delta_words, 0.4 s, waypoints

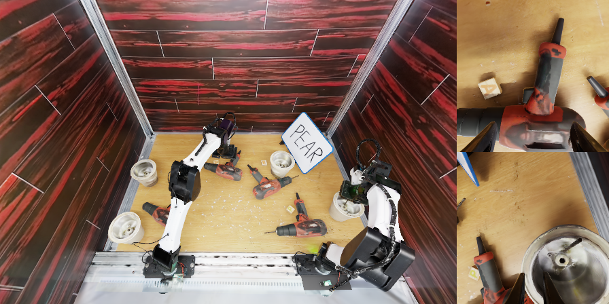R 481 746 372, 2 93 38, 93 13 -36, 19. L -18 791 611, 15 96 25, 98 -10 -20, 72. Camera 897, -1 78 63, 100 1 0

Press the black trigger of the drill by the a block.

R right 27 down 2 near 23 tipnear 3 cw 7 tipright 4 close 1 L right 3 down 20 away 6 tipnear 1 ccw 2 tipleft 1 open 1
